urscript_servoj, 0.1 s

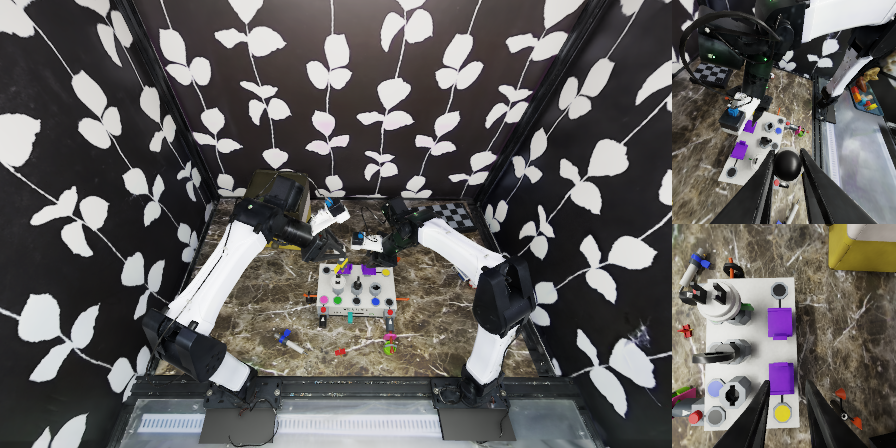R joints 29 108 90 -55 -25 -56, 341 -48 146, 5 50 -86, 100 -6 2, 36. L joints -24 88 97 -69 49 34, 255 54 330, -1 -82 -57, -95 -17 27, 28. Camera -118 68 886, 63 -1 -77, 0 -100 1
servoj([0.4992, 1.8776, 1.5650, -0.9546, -0.4365, -0.9795]) # right
rq_move(155) # right
servoj([-0.4270, 1.5320, 1.6845, -1.2033, 0.8474, 0.5916]) # left
rq_move(179) # left

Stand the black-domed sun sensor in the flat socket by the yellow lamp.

servoj([0.5064, 1.8855, 1.5751, -0.9881, -0.4440, -0.9909]) # right
rq_move(156) # right
rq_move(208) # left
